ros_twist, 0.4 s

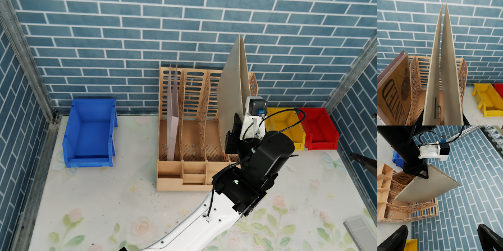R 289 -232 459, 61 78 -13, 38 -15 91, 86. L 416 -22 371, 99 -7 -13, -6 -100 5, 21. Camera 2 200 861, 62 -14 -77, -9 -99 10

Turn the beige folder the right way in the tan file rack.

right_twist: {linear: {x: 0.000, y: 0.000, z: 0.000}, angular: {x: 0.00, y: 0.00, z: 0.00}}
right_gripper: {position: 0.086}
left_twist: {linear: {x: 0.086, y: 0.003, z: -0.059}, angular: {x: 0.03, y: 0.42, z: 0.00}}
left_gripper: {position: 0.000}
